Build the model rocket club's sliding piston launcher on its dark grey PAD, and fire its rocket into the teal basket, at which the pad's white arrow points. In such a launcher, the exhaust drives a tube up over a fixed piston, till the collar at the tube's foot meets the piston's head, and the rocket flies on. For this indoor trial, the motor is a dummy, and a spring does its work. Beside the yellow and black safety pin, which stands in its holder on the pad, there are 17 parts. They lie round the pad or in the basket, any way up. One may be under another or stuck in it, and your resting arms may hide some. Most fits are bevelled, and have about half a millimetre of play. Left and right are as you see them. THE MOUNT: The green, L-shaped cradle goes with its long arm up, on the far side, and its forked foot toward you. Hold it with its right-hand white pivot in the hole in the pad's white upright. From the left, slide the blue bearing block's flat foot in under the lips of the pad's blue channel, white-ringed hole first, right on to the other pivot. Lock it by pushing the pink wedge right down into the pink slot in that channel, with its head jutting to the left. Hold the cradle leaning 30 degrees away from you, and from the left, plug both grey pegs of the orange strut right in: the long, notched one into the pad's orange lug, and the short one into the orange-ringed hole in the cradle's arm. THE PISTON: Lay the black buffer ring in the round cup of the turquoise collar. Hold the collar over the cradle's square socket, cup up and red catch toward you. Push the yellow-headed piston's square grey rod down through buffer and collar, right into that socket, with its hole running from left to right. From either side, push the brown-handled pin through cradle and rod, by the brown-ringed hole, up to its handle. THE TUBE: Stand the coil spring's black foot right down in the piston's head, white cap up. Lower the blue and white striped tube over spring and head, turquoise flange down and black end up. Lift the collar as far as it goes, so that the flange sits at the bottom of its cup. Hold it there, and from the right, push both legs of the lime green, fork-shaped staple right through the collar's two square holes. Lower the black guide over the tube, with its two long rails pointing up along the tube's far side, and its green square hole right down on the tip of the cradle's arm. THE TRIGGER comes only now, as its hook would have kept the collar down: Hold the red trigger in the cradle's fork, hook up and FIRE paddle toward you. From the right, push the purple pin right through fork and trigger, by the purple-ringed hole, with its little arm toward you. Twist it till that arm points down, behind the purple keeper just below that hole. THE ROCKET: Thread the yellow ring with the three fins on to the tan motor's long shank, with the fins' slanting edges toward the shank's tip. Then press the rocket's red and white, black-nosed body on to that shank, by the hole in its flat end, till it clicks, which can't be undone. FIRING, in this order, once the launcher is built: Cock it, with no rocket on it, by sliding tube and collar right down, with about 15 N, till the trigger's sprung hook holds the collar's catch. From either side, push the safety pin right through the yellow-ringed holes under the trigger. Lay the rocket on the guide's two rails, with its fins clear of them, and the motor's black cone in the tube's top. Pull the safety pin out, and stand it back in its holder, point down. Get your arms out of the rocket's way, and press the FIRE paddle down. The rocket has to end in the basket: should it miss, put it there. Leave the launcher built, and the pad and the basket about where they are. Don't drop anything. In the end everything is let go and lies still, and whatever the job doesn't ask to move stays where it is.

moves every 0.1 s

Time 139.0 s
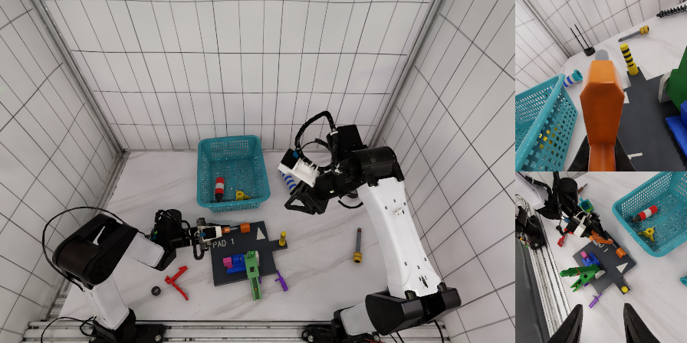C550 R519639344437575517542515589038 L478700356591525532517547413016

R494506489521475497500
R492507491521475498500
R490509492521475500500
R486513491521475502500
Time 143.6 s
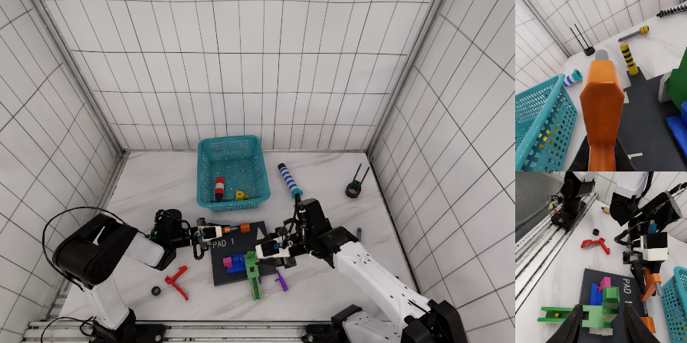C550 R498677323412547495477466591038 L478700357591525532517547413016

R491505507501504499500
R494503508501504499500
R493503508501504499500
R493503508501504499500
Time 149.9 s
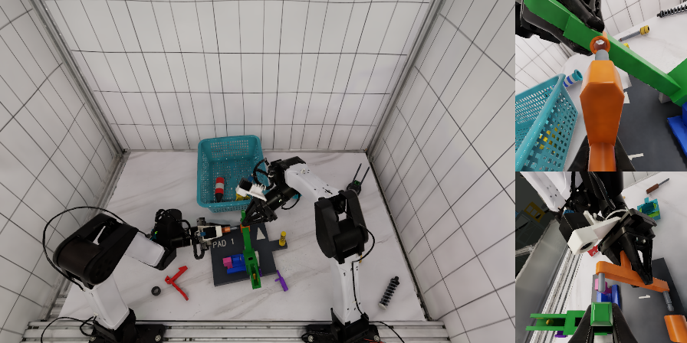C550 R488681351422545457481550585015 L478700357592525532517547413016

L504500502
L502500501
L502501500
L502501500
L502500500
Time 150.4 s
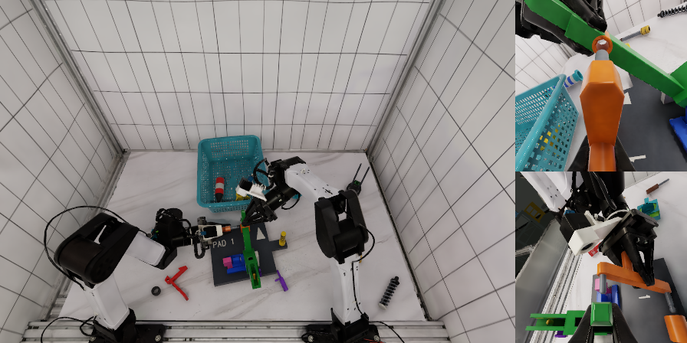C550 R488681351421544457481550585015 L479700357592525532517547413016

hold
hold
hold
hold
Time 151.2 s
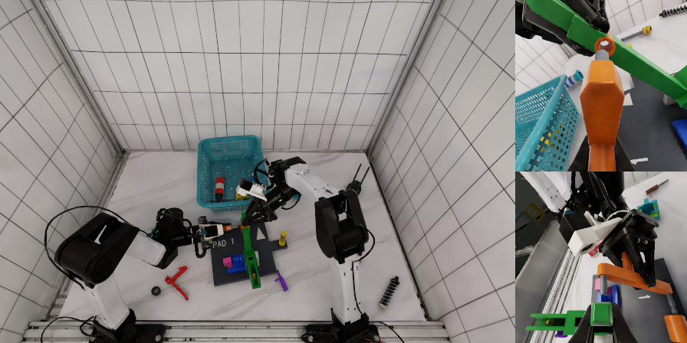C550 R488681352421544457481550585015 L479700358591525532518547414016

hold
hold
hold
L501501501
L502500501
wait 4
L501500500
L502500499
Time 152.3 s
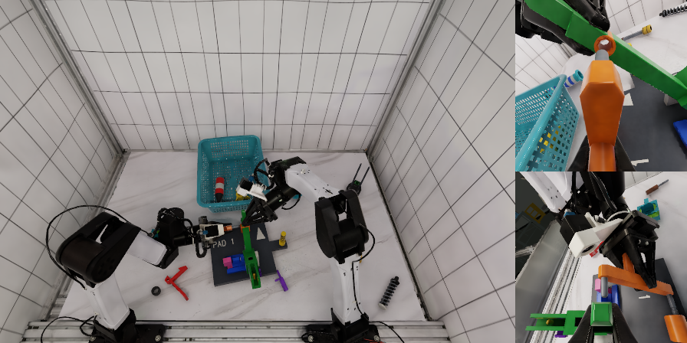C550 R488681352421544457481550585015 L479700358591525532518547414016

L502501500
L502501499
L502500499
L502499499
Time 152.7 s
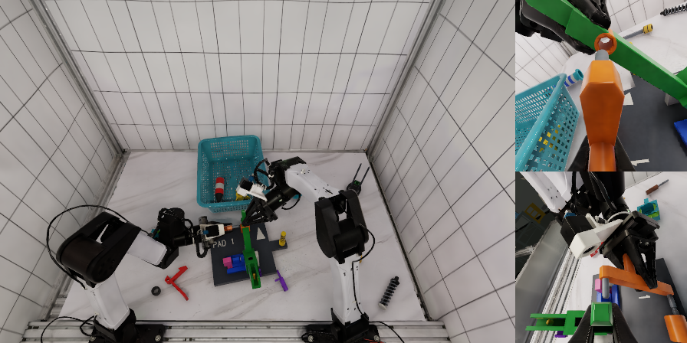C550 R488681352421544457481550585015 L480700358591525533518547413016

L502499499
L502499499
L502499499
L502499499
L502499499
L502499499
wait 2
L504499499
L507498500
L509498500
L512497500
L514495500502503499490
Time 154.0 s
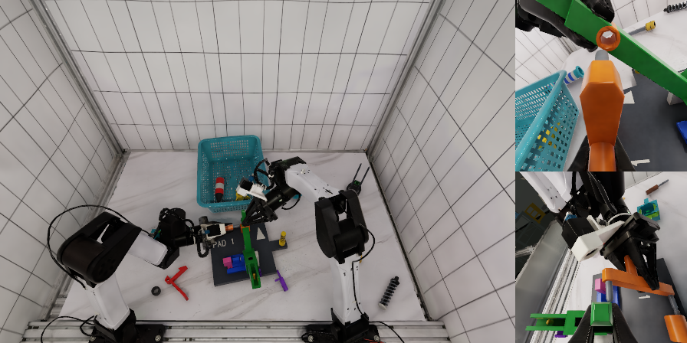C550 R488681352421544457481550585015 L480701359590527535520546413016

L517493499503504498490
L500500500500500500490
L500500500
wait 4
L497498497
L495497496501502499490
L494496494501503499490
L492495493502504499490
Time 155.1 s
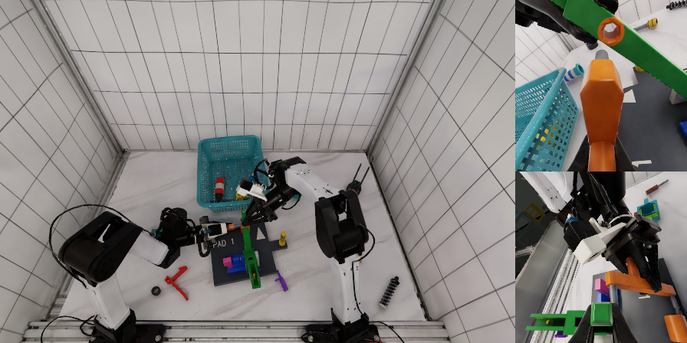C550 R488681352421544457481550585015 L480702359589528535520545413016

L490494490502505498490
L490493489503505498490
L490494491503504499490
L491494494503502499490
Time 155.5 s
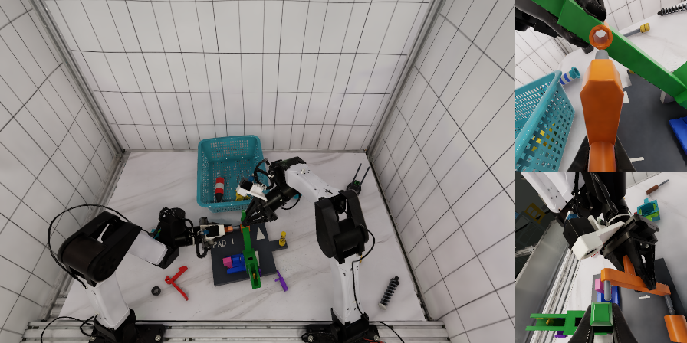C550 R488681352421544457481550585015 L480702358591527531517544412016

L492494496503501499490
L492495497503500500490
L492495497503500500490
L493495498
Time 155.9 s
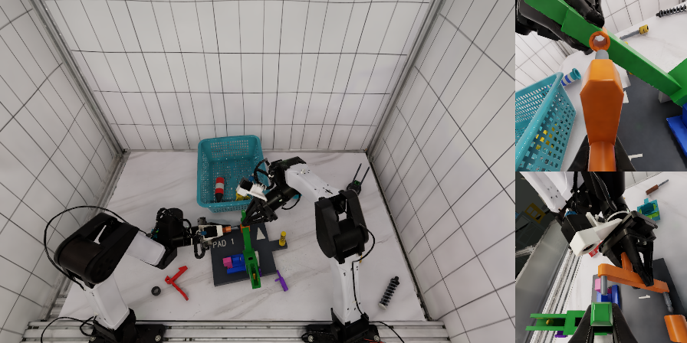C550 R488681352421544457481550585015 L478700357592526531516546413016

L496497499
L498501499
L500502499
hold
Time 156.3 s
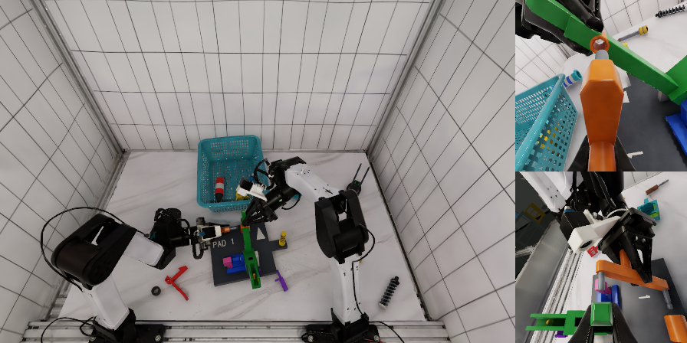C550 R488681352421544457481550585015 L478700357592525531516547413016

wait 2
L503501501500499499490
L506501502
L506501502
L505503503
L504504503
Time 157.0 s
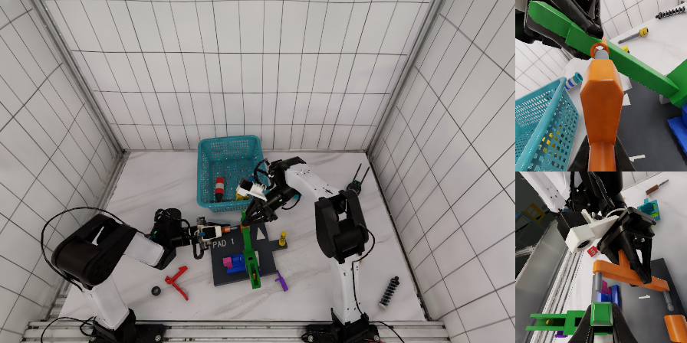C550 R488681352421544457481550585015 L478699357592524531516549414016

L503505504498498499490
L502505504498498499490
L502505504498498500490
L502503503
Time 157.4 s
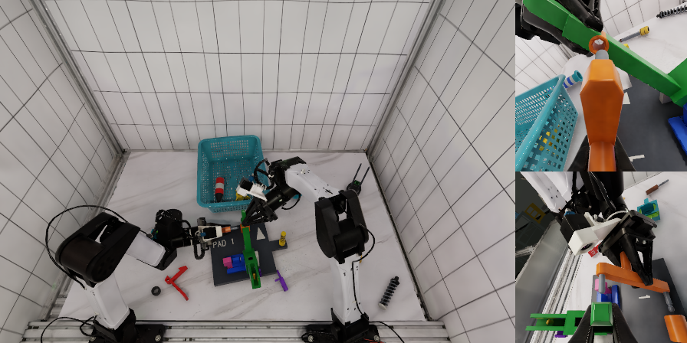C550 R488681352421544457481550585015 L478700357592524531517548414016

L502500503
L501500503
L500499502
L500499502
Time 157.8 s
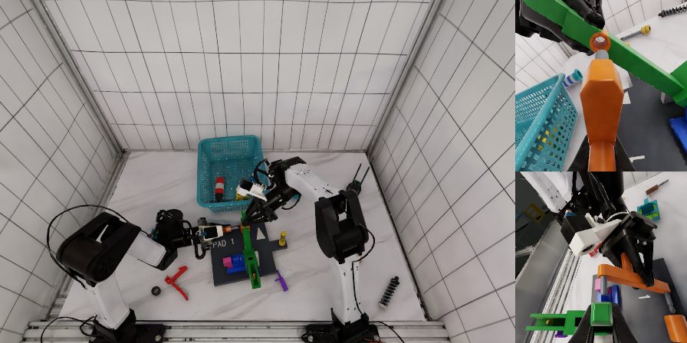C550 R488681352421544457481550585015 L479701357591525532518547413016

L500498501
hold
hold
hold
L500499500
L500498500
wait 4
L501499500
L503499500
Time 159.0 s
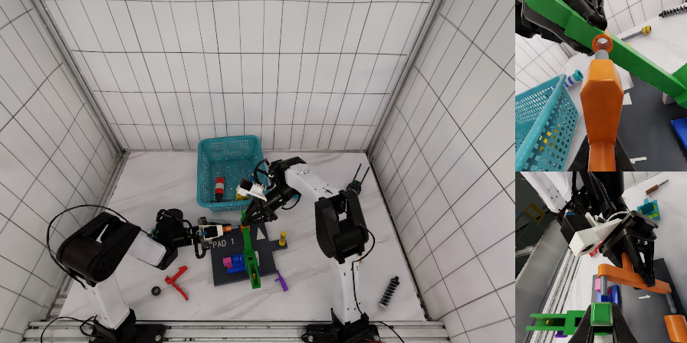C550 R488681352421544457481550585015 L479700358591524532518547414016

L502499500
hold
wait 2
L502500499
L503500499
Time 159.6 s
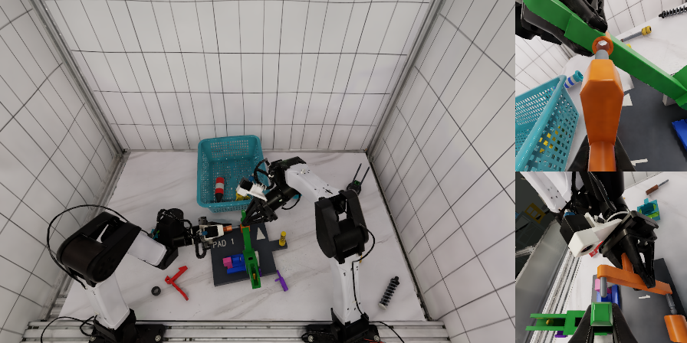C550 R488681352421544457481550585015 L480700358592524532517547414016

L503500500
hold
hold
hold
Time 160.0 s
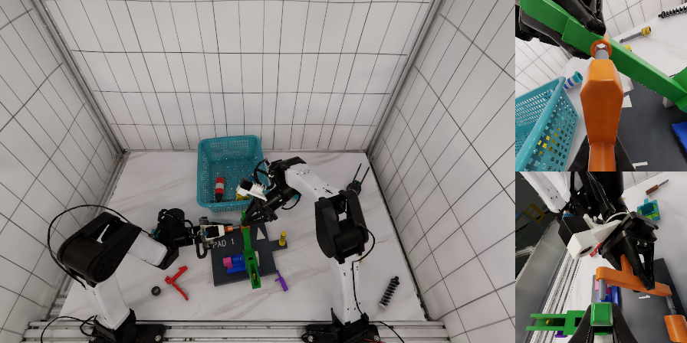C550 R488681352421544457481550585015 L480700358592524532517548414016

hold
L503500501
L506499501
L508499501500500499490
L508498502
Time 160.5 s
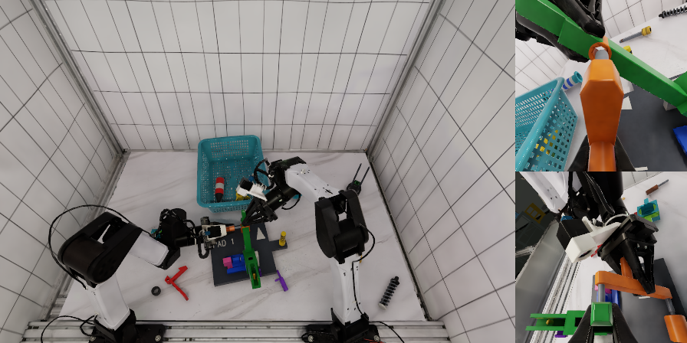C550 R488681352421544457481550585015 L482700358591525532518547414016

L509498502
L510497502
L511497503
L512497502502502498490
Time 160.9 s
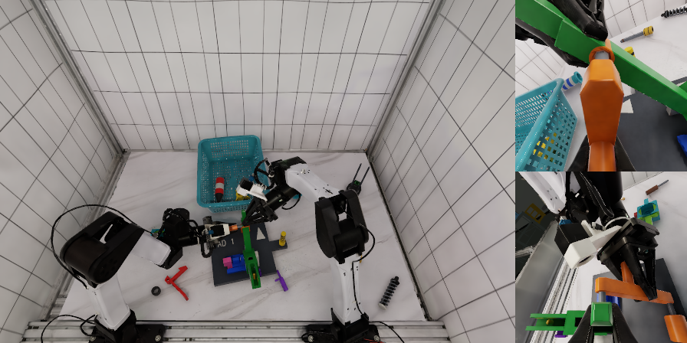C550 R489681352421544457481550585015 L484700358591525533518546413016

L511497502502502498490
L511497502502502498490
L511497502502502498490
L511497502502501498490
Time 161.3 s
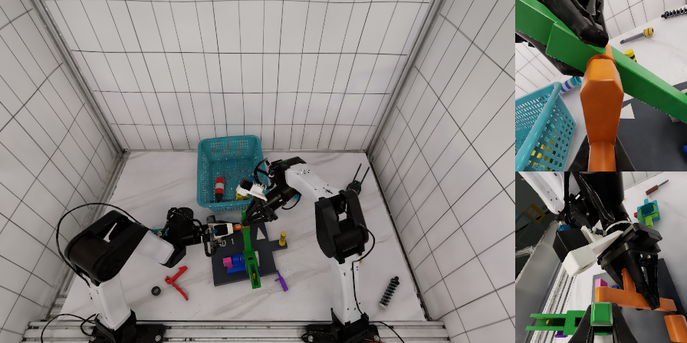C550 R489681352421544457481550585015 L486700359591525532518546413016

L508497502
L505497501
L504497501502501498490
L504497501502501498490
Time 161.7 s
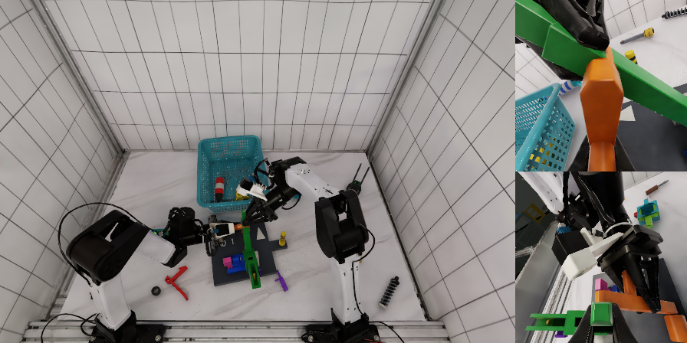C550 R489681352421544457481550585015 L487700359591525532518546413016

L504497501502501498490
L504497501
L503497500
L502497500
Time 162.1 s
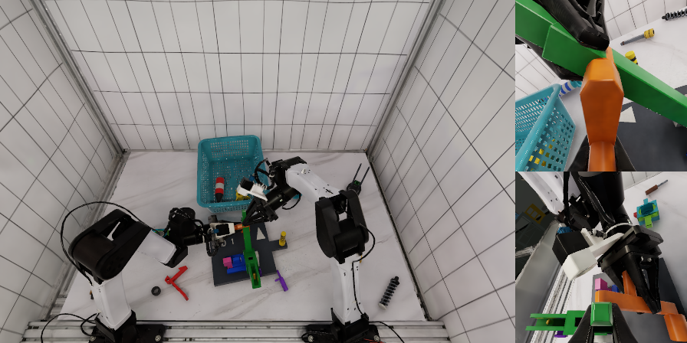C550 R489681352421544457482550585015 L487700359592524532518546413016

L500500500500500500490
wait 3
R500500500500500500514 L502498499
R500500499500500500508 L504497499501501499490
R500500499500500500506 L505495498502502499490
R502503499 L507493498502502498490
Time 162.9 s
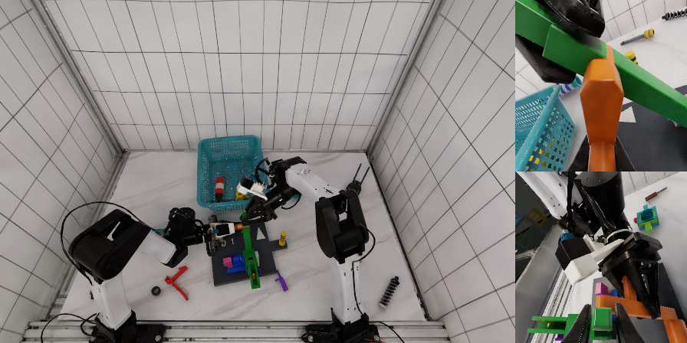C550 R488680352419541458481549585022 L487700359592524532518546413016

R503505498500499496500 L509492497503503498490
R503505498500499496500 L510490497503504497490
R503505498500499496500 L510490497503503497490
R503505498500499496500 L510490497503503498490
R502504498500499497500 L510490497503503498490
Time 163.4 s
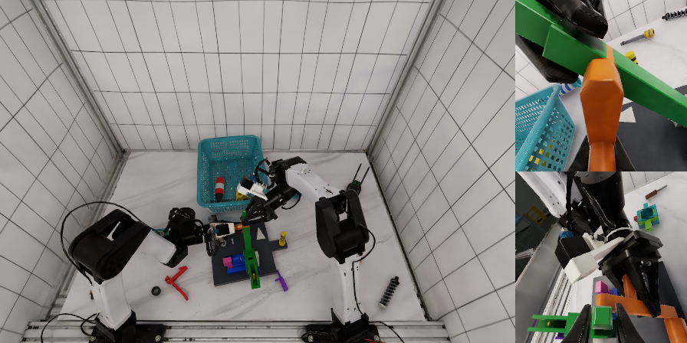C550 R488680352420542457481550585022 L487700359592524532518546413016

R502503499 L510490497503503498490
R501502499 L510490497503503497490
L510490497503503498490
L510490497503504498490
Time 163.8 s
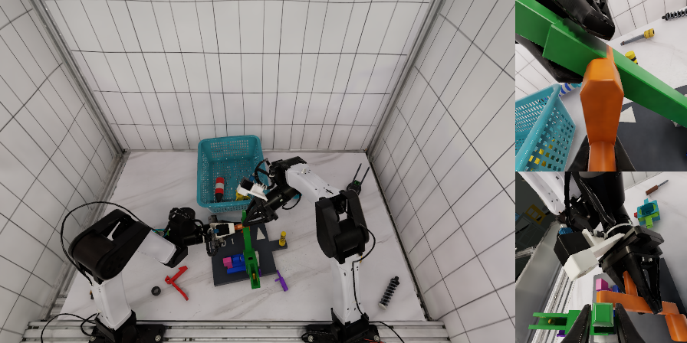C550 R489681352421543457482550584022 L487700359592524532518546413016

L510490497503503498490
L510490497503503497490
R499501500 L505495498502502499514
L500500500500500500514
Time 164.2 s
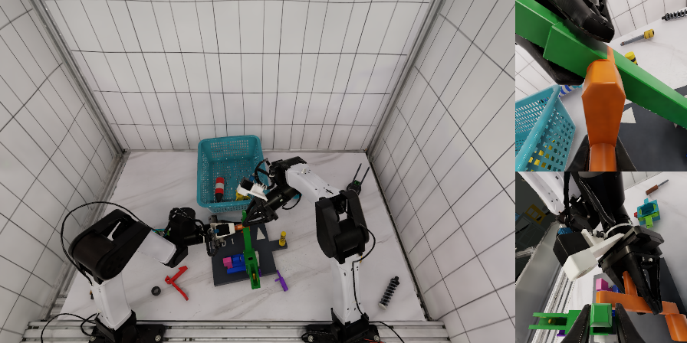C550 R489681351421544457482550584022 L489699359592523531518547414022

R505497504 L486498495500500500511
R512493507 L467502490497499502500
R519490511 L455502484496499502500
R523492513 L451497480497500502500
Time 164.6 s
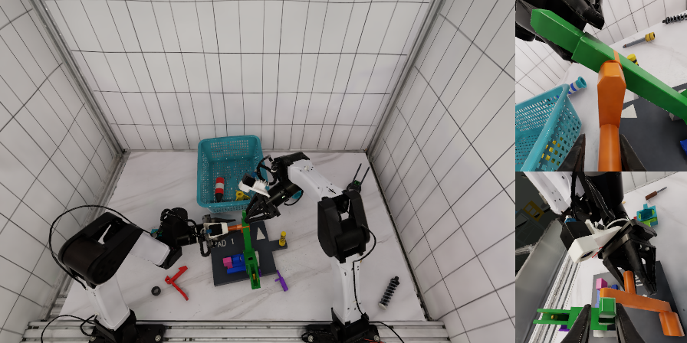C550 R491676353420544458480546586022 L481696358592521533520548414028

R519500508496500498500 L453497477497501503500
R511506502495499497500 L454499476496501503500
R505510498495499497500 L464502476491495506509
R502510499496499498500 L475506475486489509509
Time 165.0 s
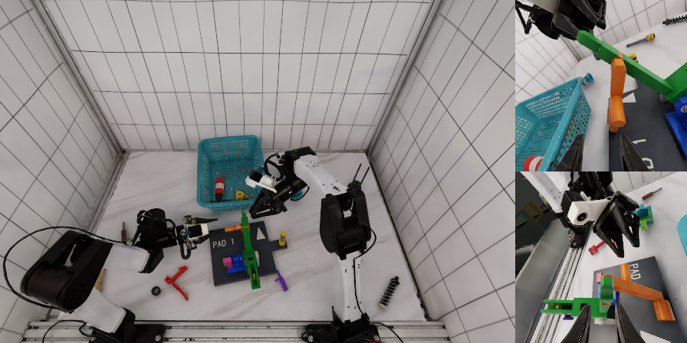C550 R495675355420544459481547586022 L470691355591521536522549416032

R501509500496500499500 L483518474479486511510
R501509501496500499500 L482530479473483513505
R501508501497500499500 L477545485468481514506
R501506501 L473551487465480514500
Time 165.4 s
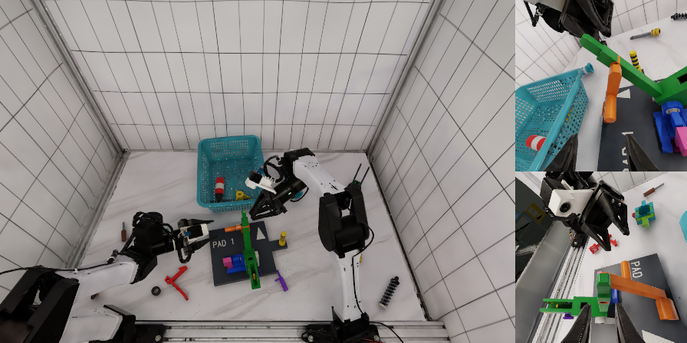C550 R495677355421544457481550585022 L467689350584532544530540413043

R501502501 L471551486465480514505
L471547485467481513500
L470542484469481513505
L471537484470482512500
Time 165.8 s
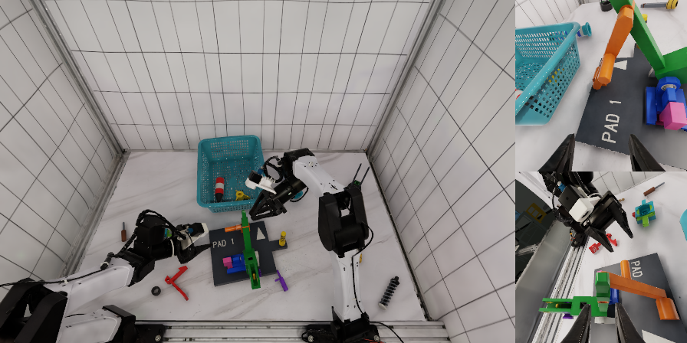C550 R495677355421544457481550585022 L461699348572552546542520412049

L470533482471482512500
L469532480471482512500
L467531476471482513500
L466530474471482513500
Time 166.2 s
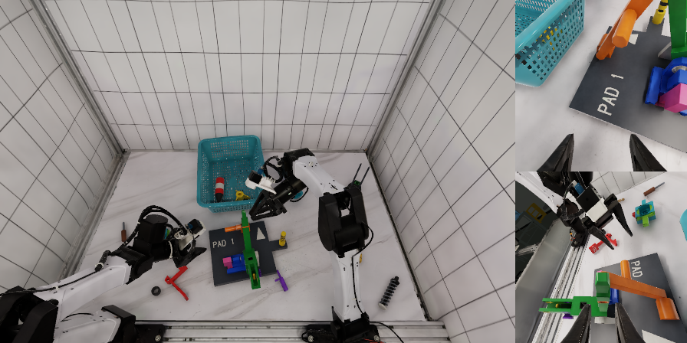C550 R495677355421544457481550585022 L455704347561566544553507416050

L464528471472482514500
L463527468472482514500
L462524465472482514500
L461522462473482515500
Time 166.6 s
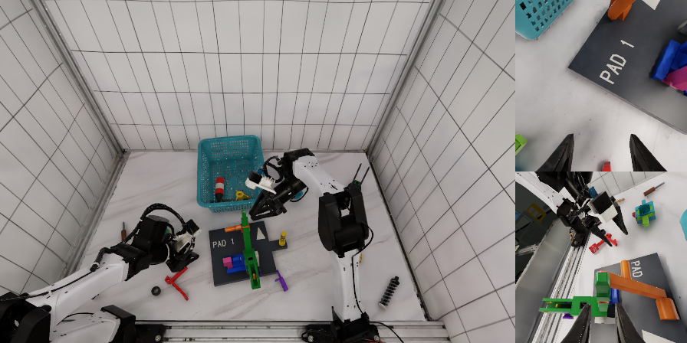C550 R495677355421544457481550585022 L448709341546581535567495426050

L459519460473481516500
L457516458473481516500
L456513455473481517500
L455511452474481518500
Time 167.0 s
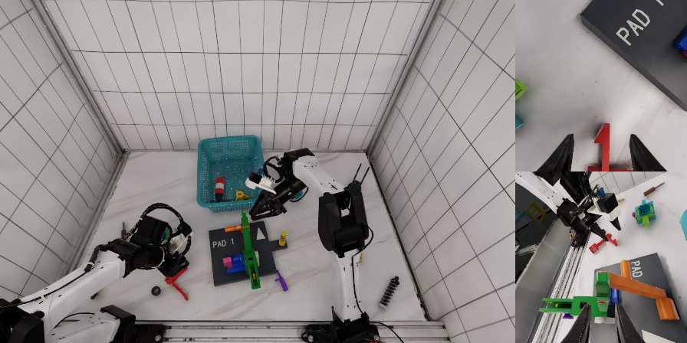C550 R495677355421544457481550585022 L440711335533591527577490437050

L456507450475482518500
L458505451476484517500
L463504455478486516500
L467503458481489514500
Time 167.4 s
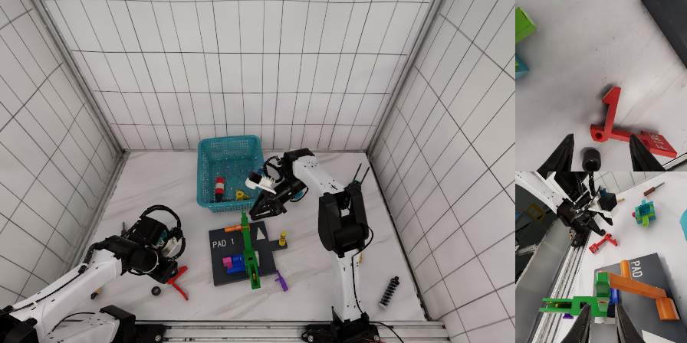C550 R495677355421544457481550585022 L432711327518597515587491451050

L471502461483491512500
L474501465485492511500
L476500469487493510500
L478500471488494509500
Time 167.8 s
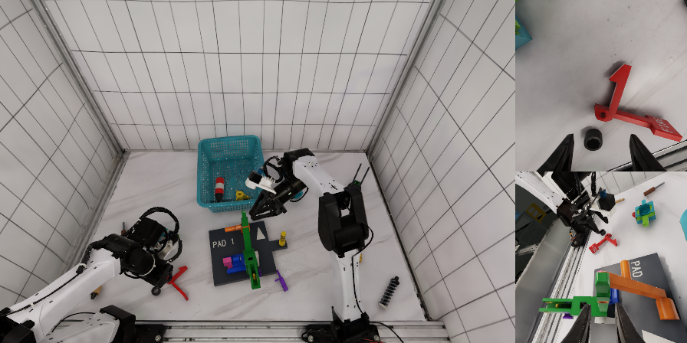C550 R495677355421544457481550585022 L427711322510599508590494457050

L479500472489495508500
L480499472489495508500
L480499472489495508500
L482499475490495507500
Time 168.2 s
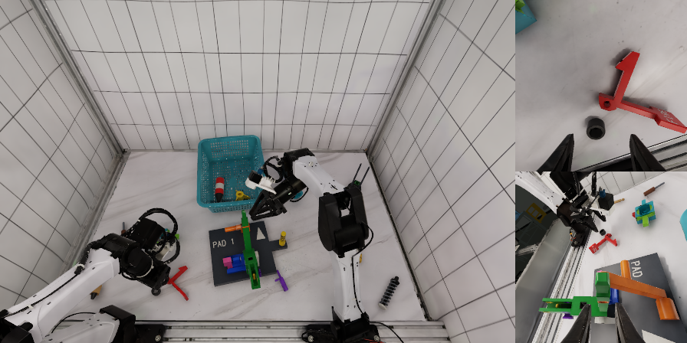C550 R495677355421544457481550585022 L425710319507600504592495461050

L484500477491496506500
L486501479492497505500
L487501480492498505500
L487501480492498505500
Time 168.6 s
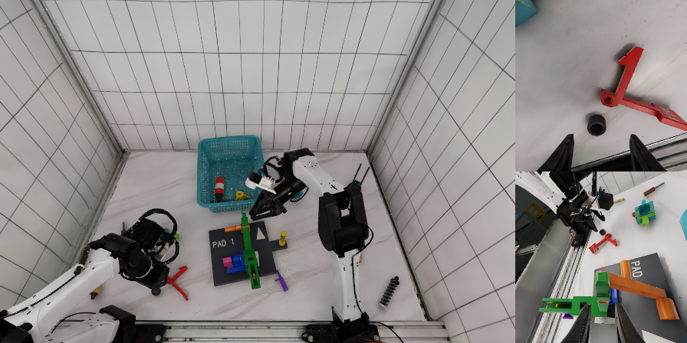C550 R495677355421544457481550585022 L424710319506600503592496462050

L487501480492498505500
L489501482493498504500
L491501485494499503500
L494502488495500502500
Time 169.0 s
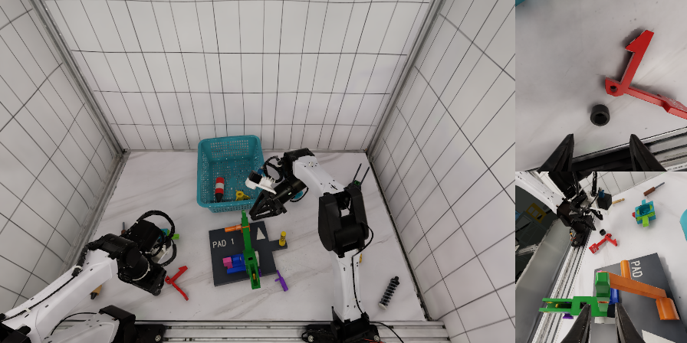C550 R495677355421544457481550585022 L422710316503600500593497464050

L496502491496500501500
L499502495
L500502497
L500502498
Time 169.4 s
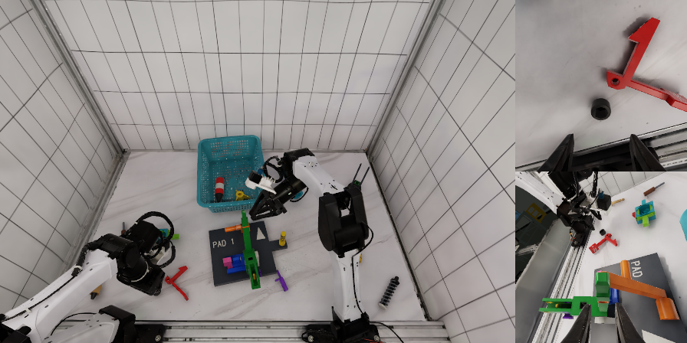C550 R495677355421544457481550585022 L421710314502600497593497464050

L500502499
L500502499
L500502499
hold
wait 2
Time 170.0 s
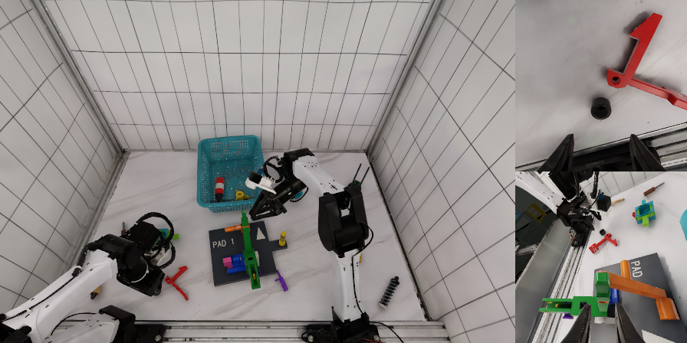C550 R495677355421544457481550585022 L421711314502600496593497464050

hold
L500509500501502500500
L500517499501503500500
L499521499501504500500
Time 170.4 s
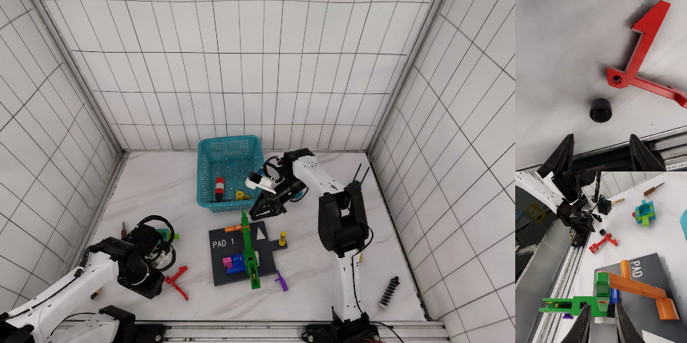C550 R495677355421544457481550585022 L420714312501600495593497462050

L500516502502503499500
L502512506503502499500
L502510507503501499500
L502510506
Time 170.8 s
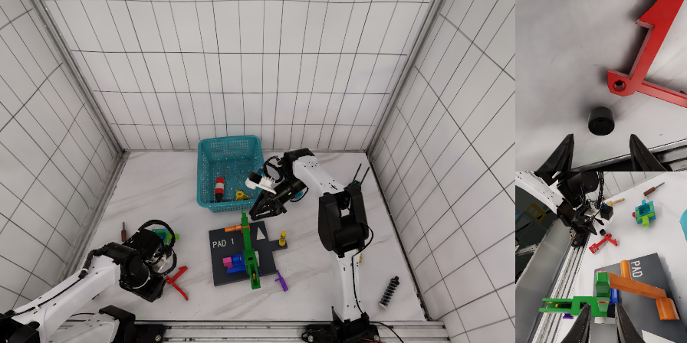C550 R495677355421544457481550585022 L420718312502600496592497461050

L502510504
L502508504
L502508504
L502508504
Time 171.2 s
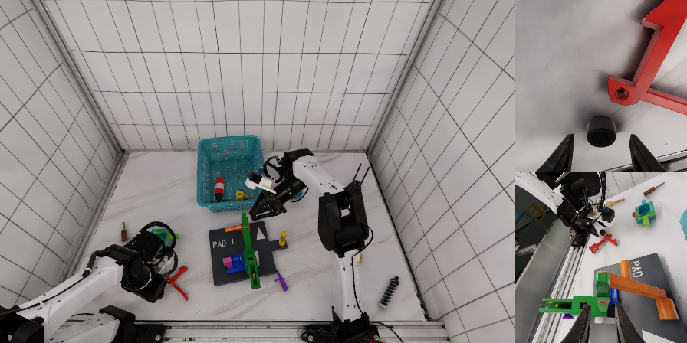C550 R495677355421544457481550585022 L420721312502600497592497460050

L501507503
L501504503
L501502503
L501501503
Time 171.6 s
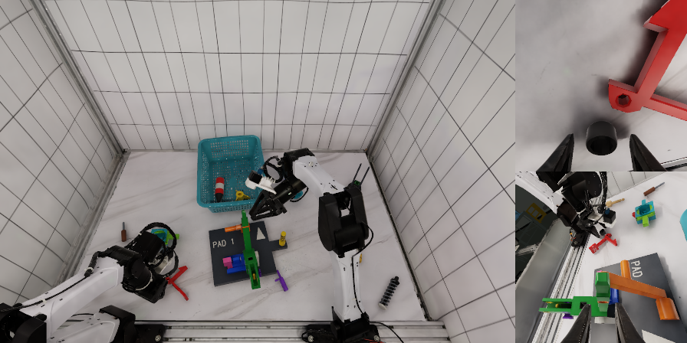C550 R495677355421544457481550585022 L420722313502600498592497460050

L501501502
hold
L500501501500500500465
L500500501500500500465
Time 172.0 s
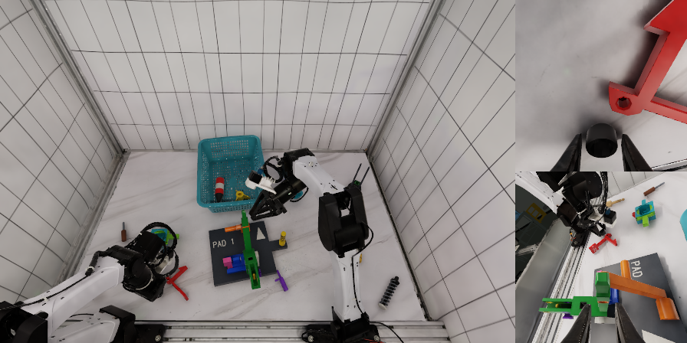C550 R495677355421544457481550585022 L421722313502600498592497460030

L500500500500500500480
L500500500500500500490
L500500500500500500491
L500500500500500500491
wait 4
L500483500
L500466501
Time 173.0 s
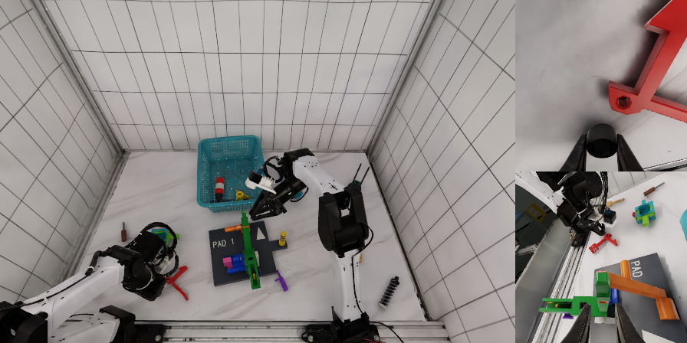C550 R495677355421544457481550585022 L420721313502600497592497460025

L504456517504495496490
L508454534508490493490
L506465539507487492490
L505474539505486493490
